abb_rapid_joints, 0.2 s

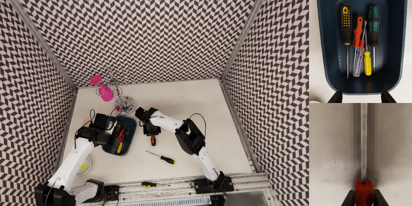R joints 45 131 104 -63 0 43, 312 3 20, 0 -1 -100, 3 -100 1, 21. L joints -17 70 59 -61 1 3, 244 229 145, 26 -10 -96, -33 -94 1, 49. Camera -93 -8 993, 55 -1 -84, -7 -100 -3
T_ROB_R: MoveAbsJ [44.8,131.0,104.3,-63.1,0.3,43.2], vmax, fine, tool0;
T_ROB_R: g_MoveTo 20.8;
T_ROB_L: MoveAbsJ [-16.7,70.5,58.7,-61.4,1.2,2.6], vmax, fine, tool0;
T_ROB_L: g_MoveTo 48.5;

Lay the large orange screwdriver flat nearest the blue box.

T_ROB_R: MoveAbsJ [44.8,131.4,104.3,-62.7,0.0,43.9], vmax, fine, tool0;
T_ROB_R: g_MoveTo 0.0;
T_ROB_L: g_MoveTo 49.8;
